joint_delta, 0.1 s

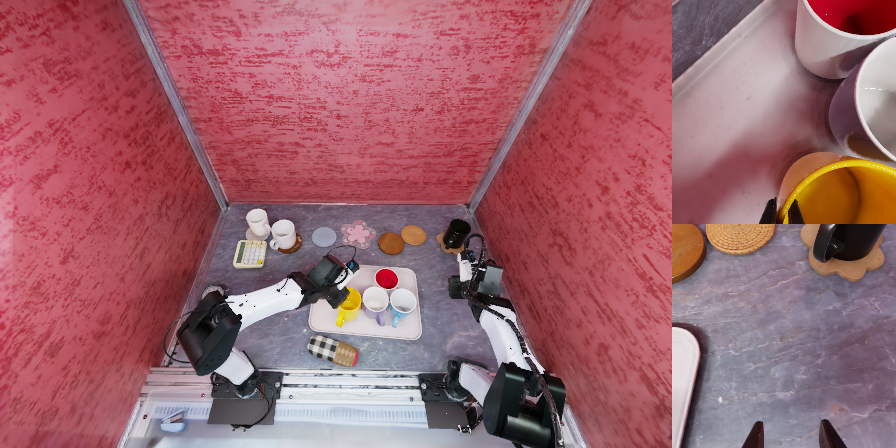R joints -15 61 32 -19 -11 -11, 294 -356 111, 70 -1 -72, 0 -100 0, 32. L joints -45 87 53 -20 4 4, 261 21 96, 36 -46 -81, -78 -63 1, 9. Camera -149 37 928, 64 1 -76, 1 -100 0

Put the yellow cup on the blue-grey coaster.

R500500500500500500499 L501503512475495498491
